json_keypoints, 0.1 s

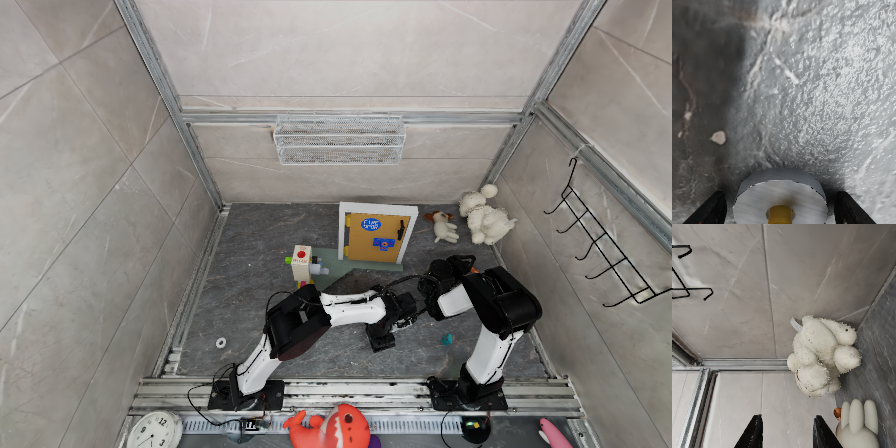R 354 -376 148, 51 -86 0, 0 0 -100, 32. L 160 -66 13, 1 -2 -100, -96 -29 0, 64. Camera -120 63 901, 64 0 -77, 0 -100 0
{"right": {"points": [292.8, -272.8, 148.1, 353.9, -376.2, 173.8, 353.8, -376.2, 122.2]}, "left": {"points": [158.7, -63.7, 133.4, 119.4, -78.3, 13.4, 199.9, -54.0, 13.5]}}

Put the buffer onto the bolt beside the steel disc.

{"right": {"points": [293.6, -273.5, 149.1, 357.1, -375.5, 180.5, 353.9, -377.0, 116.6]}, "left": {"points": [158.1, -62.9, 146.1, 118.4, -77.6, 26.1, 199.6, -53.1, 26.2]}}
